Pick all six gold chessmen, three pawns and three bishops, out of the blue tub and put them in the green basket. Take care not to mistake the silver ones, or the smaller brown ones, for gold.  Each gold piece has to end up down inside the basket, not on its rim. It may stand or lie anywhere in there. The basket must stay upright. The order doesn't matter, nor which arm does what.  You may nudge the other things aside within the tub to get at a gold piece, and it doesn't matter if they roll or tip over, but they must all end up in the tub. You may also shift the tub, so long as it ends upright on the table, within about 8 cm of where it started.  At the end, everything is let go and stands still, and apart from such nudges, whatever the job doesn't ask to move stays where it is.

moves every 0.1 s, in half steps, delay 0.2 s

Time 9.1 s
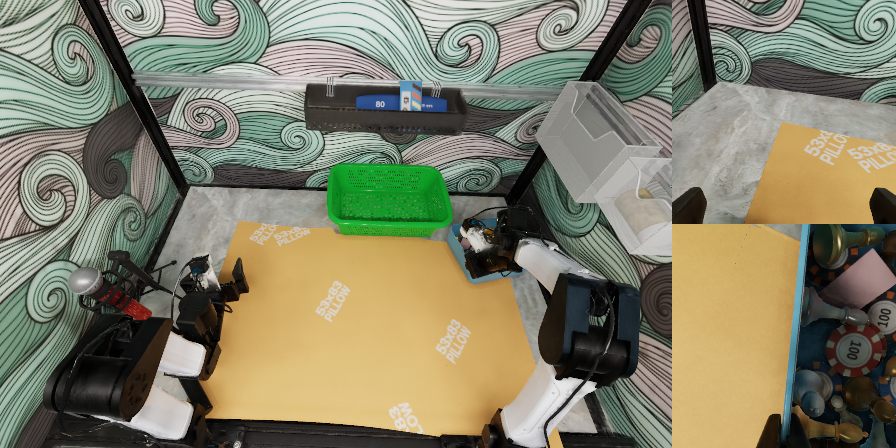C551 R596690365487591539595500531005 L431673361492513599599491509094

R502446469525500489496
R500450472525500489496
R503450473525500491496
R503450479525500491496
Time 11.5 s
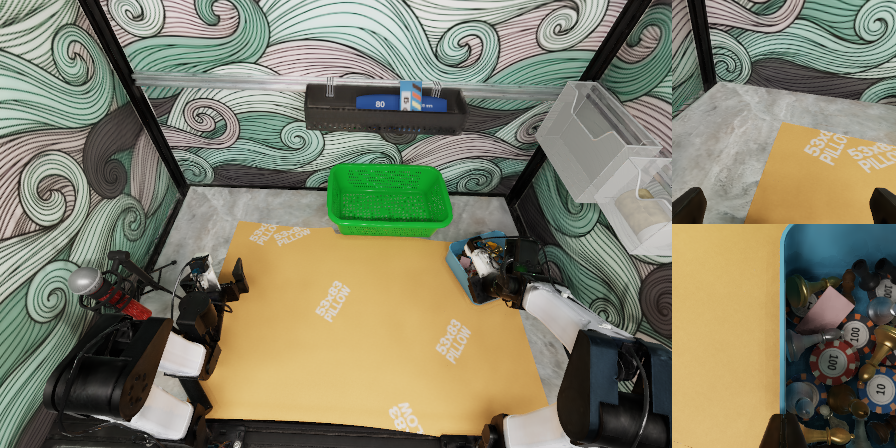C551 R593686353490583554595492531003 L431673361492513599599491509094

R505538475487502496520
R503538475487502496520
R503534475488500498515
R502508488
R503500490
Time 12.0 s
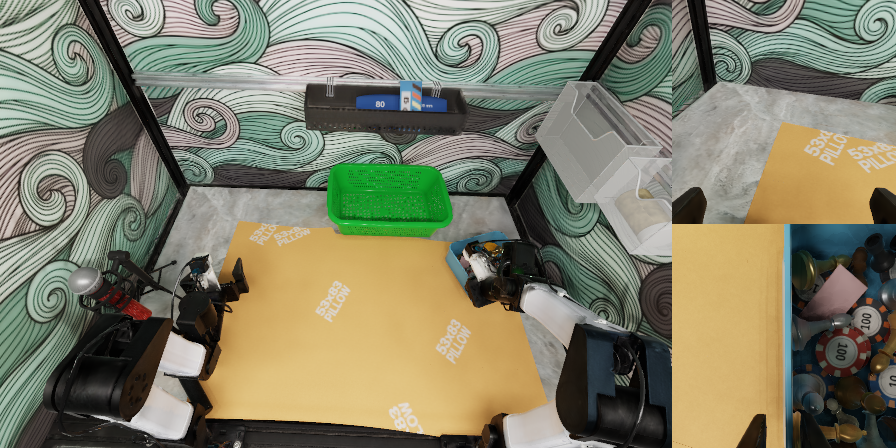C551 R593691351491586551595493530022 L431673361492513599599491509094

R503500492
R504484481
R504468473
R505446461
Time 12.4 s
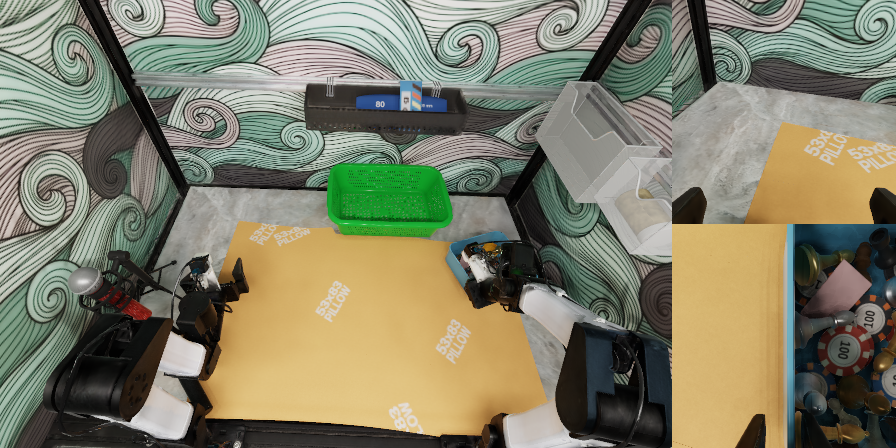C551 R593691351491586550595492531022 L431673361492513599599491509094

R506428457
R526414468499512504506
R545402486499522508506
R556414515501530510500
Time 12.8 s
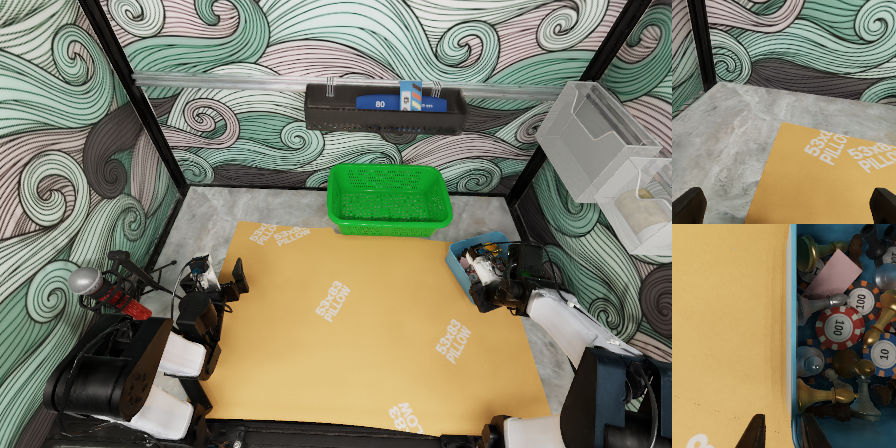C551 R594685345492587549595491531023 L431673361492513599599491509094

R556434527502532512500
R546458528500532512500
R531480522498524512500
R527482521499522510500
